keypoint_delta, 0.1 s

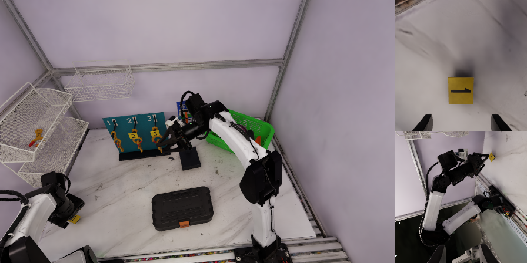R -125 497 409, -87 32 -37, 34 94 2, 33. L -506 754 273, -25 96 10, 35 -1 94, 53. Camera 822, -1 72 70, 100 1 0

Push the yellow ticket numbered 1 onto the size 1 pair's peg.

R500500500499496500502504500 L497507501500499506497499498
